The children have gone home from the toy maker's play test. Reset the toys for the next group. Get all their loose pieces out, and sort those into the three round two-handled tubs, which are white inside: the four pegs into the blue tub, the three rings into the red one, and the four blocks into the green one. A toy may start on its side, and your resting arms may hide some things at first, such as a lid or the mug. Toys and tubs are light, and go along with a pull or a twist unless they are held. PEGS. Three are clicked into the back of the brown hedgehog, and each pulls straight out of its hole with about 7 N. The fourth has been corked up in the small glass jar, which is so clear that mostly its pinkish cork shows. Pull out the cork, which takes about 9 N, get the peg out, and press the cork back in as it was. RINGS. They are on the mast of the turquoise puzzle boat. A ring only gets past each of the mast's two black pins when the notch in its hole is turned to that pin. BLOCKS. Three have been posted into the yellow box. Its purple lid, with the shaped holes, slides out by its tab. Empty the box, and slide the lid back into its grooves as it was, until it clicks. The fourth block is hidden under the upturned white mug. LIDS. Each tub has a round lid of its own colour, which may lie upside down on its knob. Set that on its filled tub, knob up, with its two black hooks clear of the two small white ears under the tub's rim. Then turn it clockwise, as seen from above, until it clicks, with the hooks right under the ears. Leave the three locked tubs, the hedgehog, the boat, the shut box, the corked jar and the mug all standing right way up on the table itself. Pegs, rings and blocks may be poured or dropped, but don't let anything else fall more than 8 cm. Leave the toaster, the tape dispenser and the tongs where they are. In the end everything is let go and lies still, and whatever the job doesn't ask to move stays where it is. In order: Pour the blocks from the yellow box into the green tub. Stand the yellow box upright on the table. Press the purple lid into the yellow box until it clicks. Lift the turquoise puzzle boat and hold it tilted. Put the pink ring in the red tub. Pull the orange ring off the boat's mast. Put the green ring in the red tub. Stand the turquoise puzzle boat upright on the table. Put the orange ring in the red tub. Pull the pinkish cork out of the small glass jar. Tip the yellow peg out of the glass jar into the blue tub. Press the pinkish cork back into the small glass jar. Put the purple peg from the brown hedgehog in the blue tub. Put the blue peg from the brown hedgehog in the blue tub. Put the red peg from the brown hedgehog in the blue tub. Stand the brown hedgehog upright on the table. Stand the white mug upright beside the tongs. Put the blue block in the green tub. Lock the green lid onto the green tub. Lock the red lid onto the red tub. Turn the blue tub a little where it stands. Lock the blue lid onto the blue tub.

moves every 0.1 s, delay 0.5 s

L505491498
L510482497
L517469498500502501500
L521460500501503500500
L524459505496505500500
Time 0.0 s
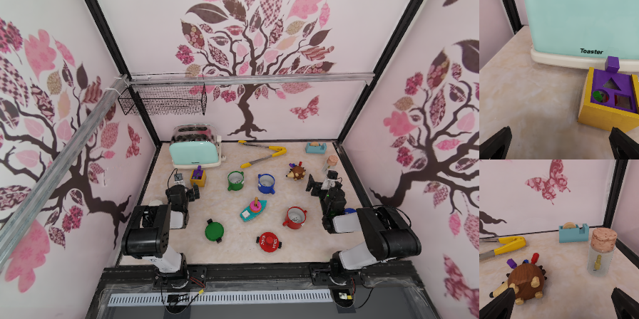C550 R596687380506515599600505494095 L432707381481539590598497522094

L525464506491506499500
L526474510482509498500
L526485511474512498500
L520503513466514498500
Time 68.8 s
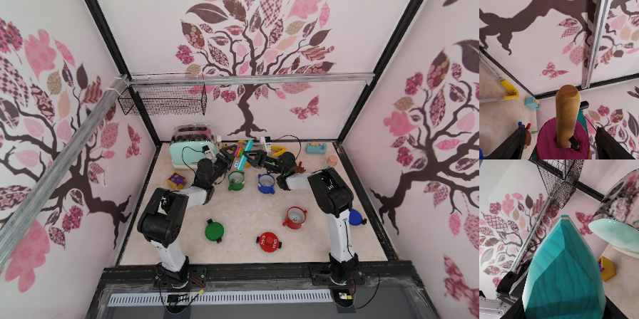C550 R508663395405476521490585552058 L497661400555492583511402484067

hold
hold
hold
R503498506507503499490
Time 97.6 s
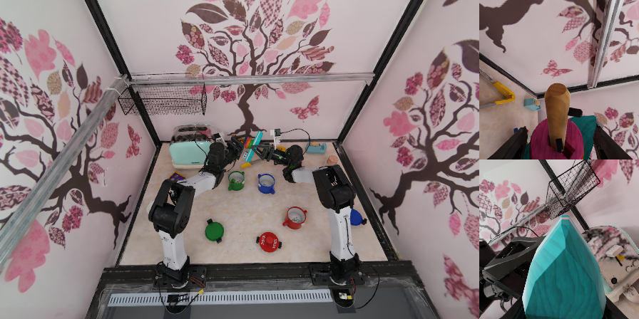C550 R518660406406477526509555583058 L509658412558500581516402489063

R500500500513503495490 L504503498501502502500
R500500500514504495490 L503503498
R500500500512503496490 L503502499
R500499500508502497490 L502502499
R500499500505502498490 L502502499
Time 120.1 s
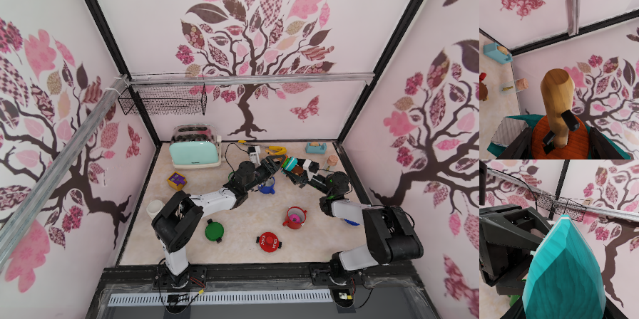C550 R551653371413486548550468581058 L547652378578494562510403477054

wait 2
L496497502500501500490
L491496504501501501490
L487495507
L484494509501500501490
L486494508
L488495506
R501499500509503495490 L491495504
R501499501518506490490 L491495504
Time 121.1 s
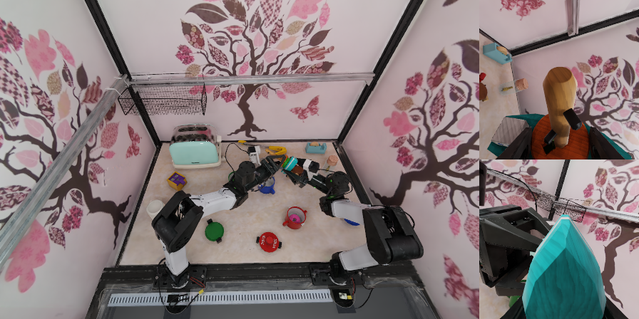C550 R551653371413486548550468580058 L547651377579493561510403477054

R501499500519506489490 L491495504
R501500500517505490490 L491495503
R501500500511504494490 L492496503
R501500500507503497490 L495497501
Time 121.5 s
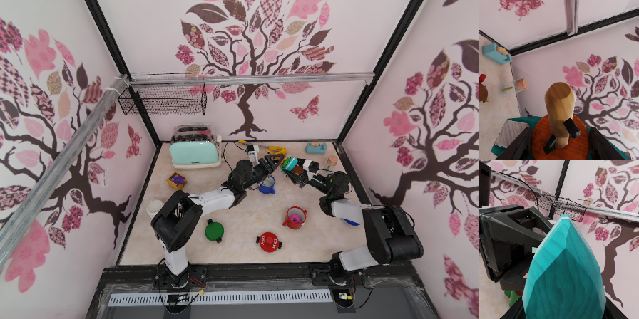C550 R551653371414486548550467580058 L546651379579493560510403476054

R501501500503502498490 L495498501
L493499502
L489498505
L487497507
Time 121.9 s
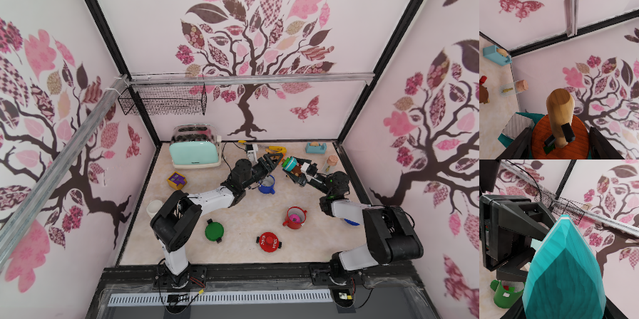C550 R551653371414486549549450571058 L544650380579493561510403476054

L487498507
L488498506
L493499503
L497500501
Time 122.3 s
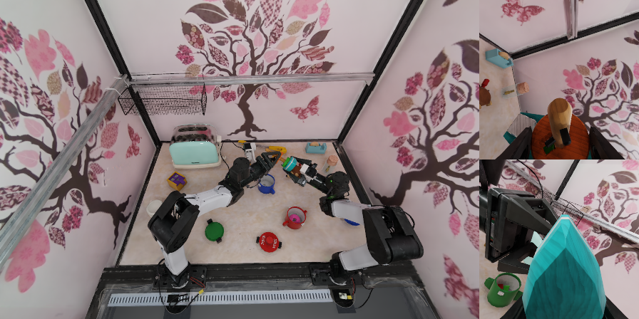C550 R551653371414486550549447569058 L541649381578493562511404476054

hold
hold
hold
hold
